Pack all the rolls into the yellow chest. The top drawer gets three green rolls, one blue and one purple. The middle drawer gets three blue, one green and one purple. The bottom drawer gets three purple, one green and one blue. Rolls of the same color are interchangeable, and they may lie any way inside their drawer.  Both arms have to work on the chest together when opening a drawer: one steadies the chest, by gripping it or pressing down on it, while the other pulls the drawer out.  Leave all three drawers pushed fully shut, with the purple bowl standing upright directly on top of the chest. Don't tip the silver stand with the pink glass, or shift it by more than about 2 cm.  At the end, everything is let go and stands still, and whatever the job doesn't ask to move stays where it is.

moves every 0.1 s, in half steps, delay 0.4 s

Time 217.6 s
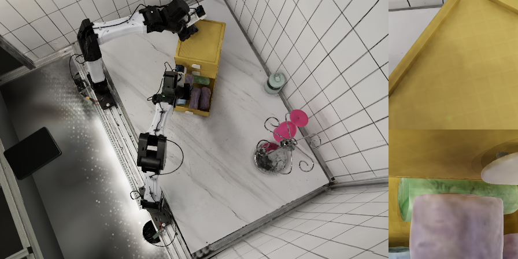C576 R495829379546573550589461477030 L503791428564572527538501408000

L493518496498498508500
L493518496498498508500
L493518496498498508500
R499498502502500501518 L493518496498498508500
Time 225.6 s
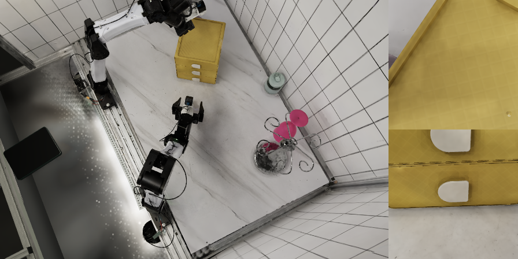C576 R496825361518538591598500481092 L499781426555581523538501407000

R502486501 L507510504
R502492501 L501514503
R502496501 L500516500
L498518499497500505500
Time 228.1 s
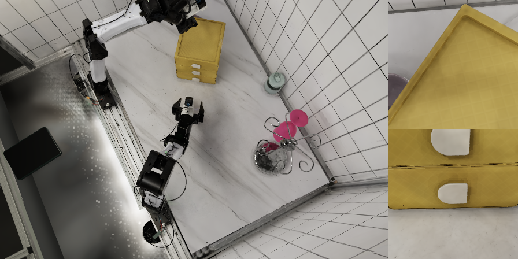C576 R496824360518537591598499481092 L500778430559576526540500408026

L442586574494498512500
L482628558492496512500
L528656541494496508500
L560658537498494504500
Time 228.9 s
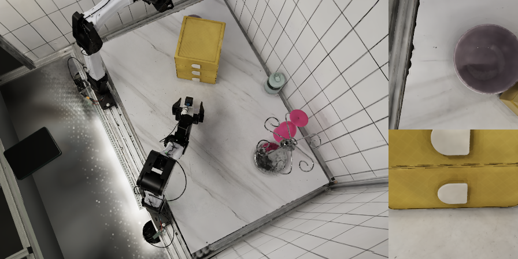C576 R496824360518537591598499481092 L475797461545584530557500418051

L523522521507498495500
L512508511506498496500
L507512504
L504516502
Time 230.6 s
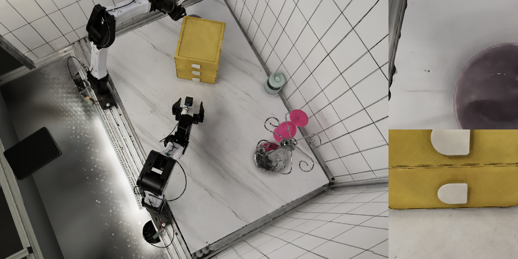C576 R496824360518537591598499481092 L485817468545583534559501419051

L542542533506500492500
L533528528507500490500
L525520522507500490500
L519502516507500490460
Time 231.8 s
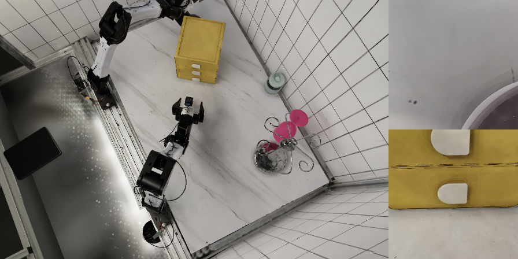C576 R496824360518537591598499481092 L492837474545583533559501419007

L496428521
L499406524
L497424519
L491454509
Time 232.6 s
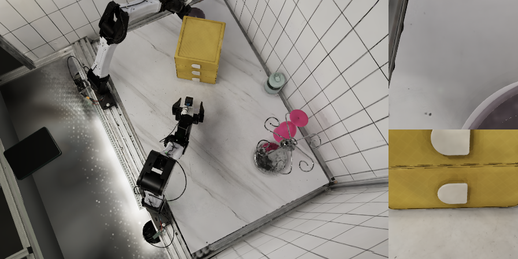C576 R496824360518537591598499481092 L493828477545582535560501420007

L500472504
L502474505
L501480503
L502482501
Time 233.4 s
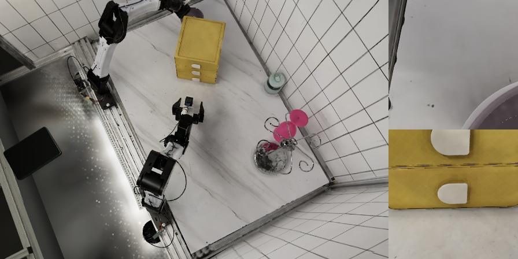C576 R496824360518537591598499481092 L492828477544584532558501419007

L502496501
hold
hold
hold
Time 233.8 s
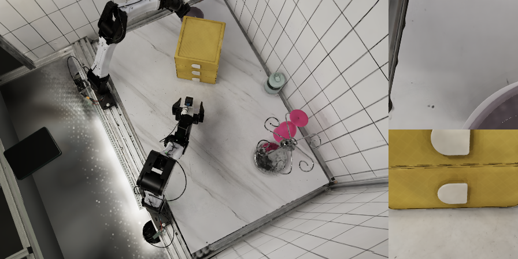C576 R496824360518537591598499481092 L492826477545583533558501419007

L486456502501502498494
L470412502502506496494
L455370504503510495494
L448348505504512493494
L445356499503514495494
L446380488498516499494
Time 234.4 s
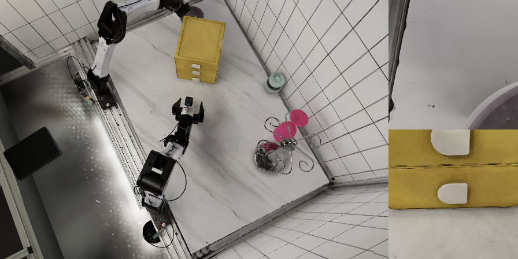C576 R496824360518537591598499481092 L492824477545583533558501418007

L446398479494518504494
L447404475491520504494
L468416448489522503494
L494444425486522506494
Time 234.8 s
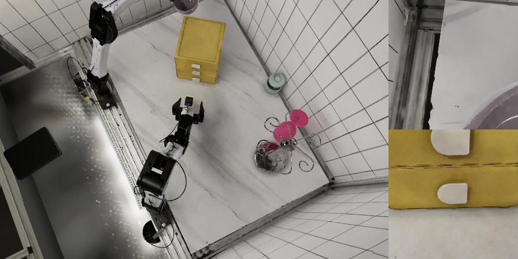C576 R496824360518537591598499481092 L485796481553576537555502417007

L530508392479522514494
L562544374478522516494
L578562365478520516494
L575538370487512509494
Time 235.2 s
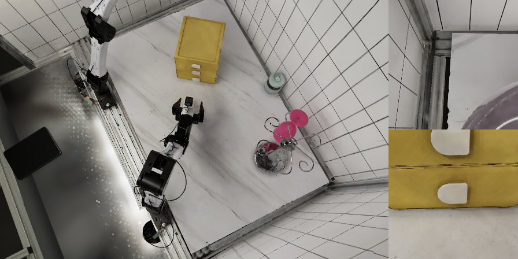C576 R496824360518537591598499481092 L478767479561569539550505413007

L568508384495506502494
L568496393501502498494
L572506400501502498494
L572524404499500502494
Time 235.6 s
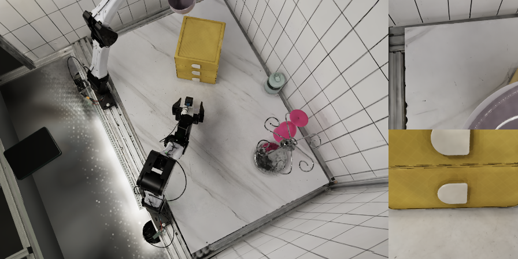C576 R496824360518537591598499481092 L487768458562575525536501407007

L551568441493496519494
L528602476490492533494
L513608505491490531494
L503610520493488528494
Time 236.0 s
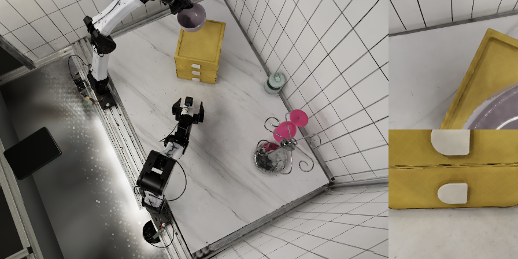C576 R496824360518537591598499481092 L499765437565574519528501404007

L500584513494490520494
L503554513498492513494
L507524513501494503494
L508520511501494503494
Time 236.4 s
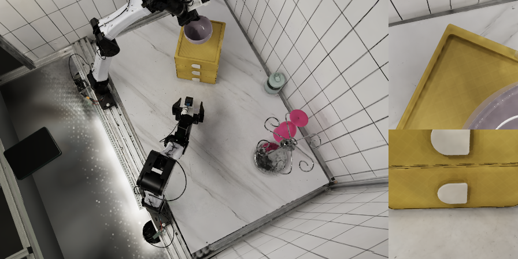C576 R496824360518537591598499481092 L503773429560579516526500403007

L506522510500494504494
L503524508500494504494
L503524508500496504494
L502524505
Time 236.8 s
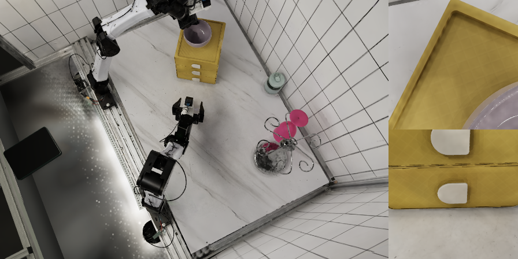C576 R496824360518537591598499481092 L503778429556582516527500404007

L503512504
L504506502
L502506501
L502506501
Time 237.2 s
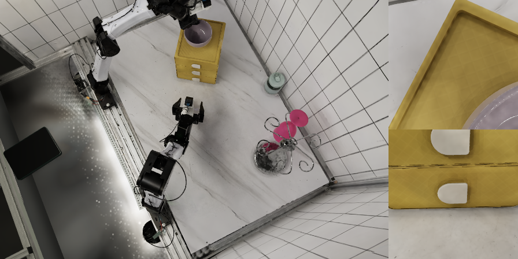C576 R496824360518537591598499481092 L503780430554582517529501404007

L503506499
L501506498
L501506498
L500506500
L500506500
L501506498
L501506498
L500504500
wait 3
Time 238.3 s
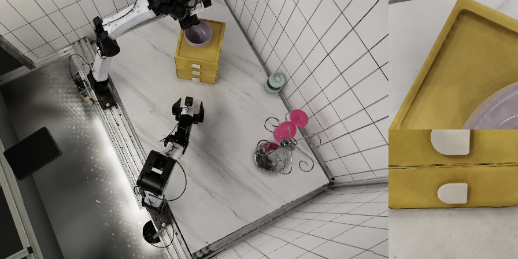C576 R496824360518537591598499481092 L503781430554582517529501404007

hold
L500500500500500500534
L500500500500500500534
L500500500500500500524
hold
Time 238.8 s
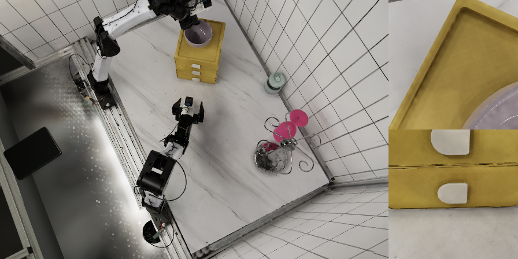C576 R496824360518537591598499481092 L503781430554583517529501404007

hold
hold
L496468498503500495500
L493438496504500488500
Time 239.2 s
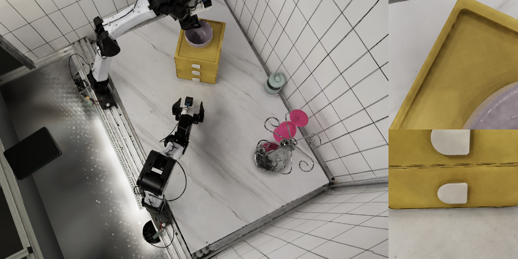C576 R496824360518537591598499481092 L504781431554582517529501404039

L491408495506500483500
L488392494508500479500
L453414478505500485500
L418444463504500493500
L375470445501500498540
L357454438505500491540
L352448438505500485535
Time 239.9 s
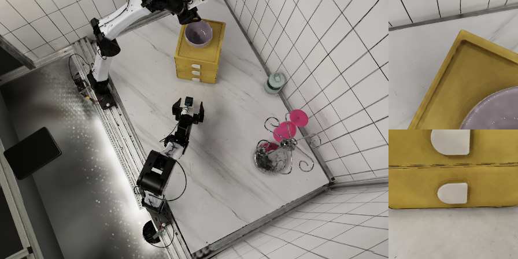C576 R496824360518537591598499481092 L503766430563575521530503404039

L356454440505500485514
L409472463504500488508
L458484481501502494500
L494496495
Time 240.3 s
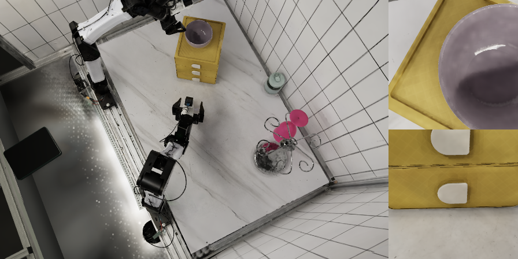C576 R496824360518537591598499481092 L484767422559578520529502404081

L503504499
hold
L497496496
L497496496
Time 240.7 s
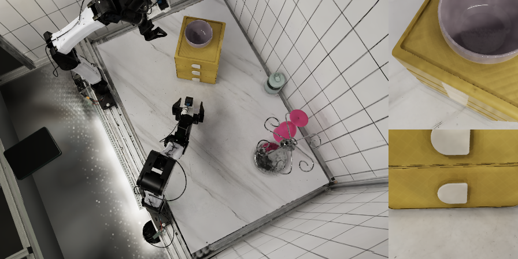C576 R496824360518537591598499481092 L470762416563574522531503405092

L497496496
L496496498
L496496498
L496496498
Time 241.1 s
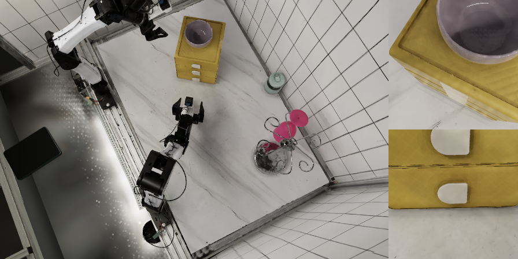C576 R496824360518537591598499481092 L470762416563574522530502405092

L496496498
L496496498
L496496498
L496496498
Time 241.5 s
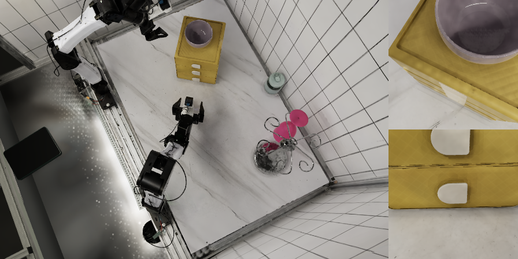C576 R497824360518537591598499481092 L470762416563574521530502405092

hold
hold
hold
hold
hold
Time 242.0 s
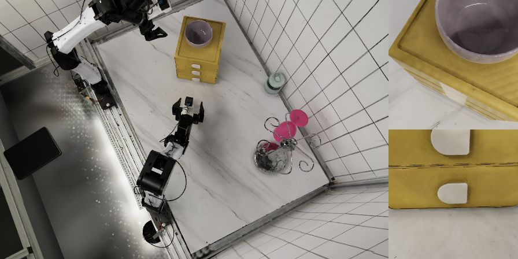C576 R497824360518537591598499481092 L470762416564574521529502404092

hold
hold
hold
hold
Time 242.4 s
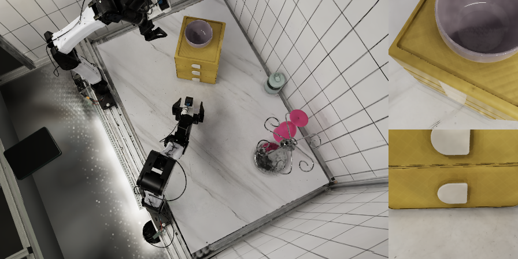C576 R497824360518537591598499481092 L469762416564574521529502404092

done
